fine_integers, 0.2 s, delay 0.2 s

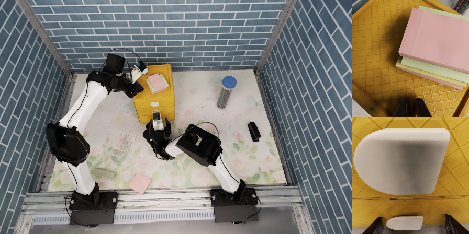R 378 25 43, 95 3 -32, 5 -100 3, 71. L 443 99 237, 41 -48 -78, -75 -66 1, 15. Camera -144 -44 986, 50 -2 -87, -3 -100 0
37834,2545,4327,25495,914,18324,7112,44258,9920,23707,24793,-11142,8687,1481

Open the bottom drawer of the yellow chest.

37758,3214,4440,25772,1133,18449,7046,43407,10338,21984,24837,-11159,8620,1392
